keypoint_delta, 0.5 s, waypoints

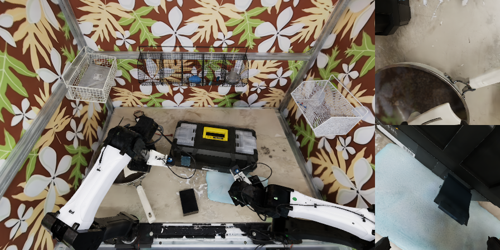R 232 757 279, -5 78 63, 87 -28 41, 88. L -152 634 322, 3 98 22, -15 22 -96, 45. Camera 887, 0 78 63, 100 0 0

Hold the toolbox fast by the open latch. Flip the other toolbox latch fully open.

R487531502527426598545473492 L587554522500499503499501494
